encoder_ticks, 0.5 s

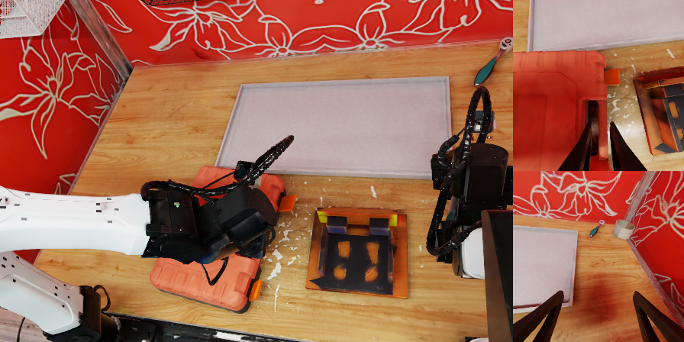R joints 3 83 17 42 15 -5, 356 -333 92, 89 -23 -40, -17 -97 18, 94. L joints -64 91 52 -30 -29 -51, 213 41 74, 56 -7 -83, -14 -99 -1, 25. Camera -92 -191 705, 53 32 -79, 19 -95 -26
2086,2989,2240,2520,2222,1995,94,1322,3085,2635,1709,1720,1473,25

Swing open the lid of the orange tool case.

2086,2989,2240,2520,2222,1995,94,1327,3130,2609,1794,1723,1480,26
